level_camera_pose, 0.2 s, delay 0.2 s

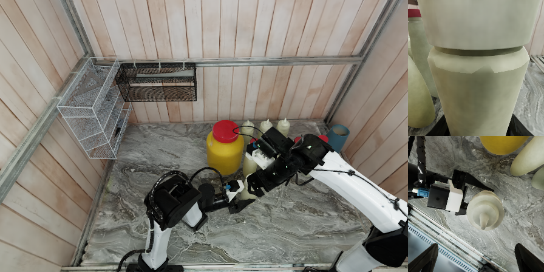R 167 658 364, -26 95 17, 83 13 55, 93. L 147 799 402, 96 3 26, 26 3 -96, 57. Camera 911, -2 75 66, 100 3 0
R542664341474595517583513555093 L537700350596503526526503404057

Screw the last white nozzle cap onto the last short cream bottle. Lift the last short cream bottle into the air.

R541665348451582530553501585093 L538700348598503519518501402016
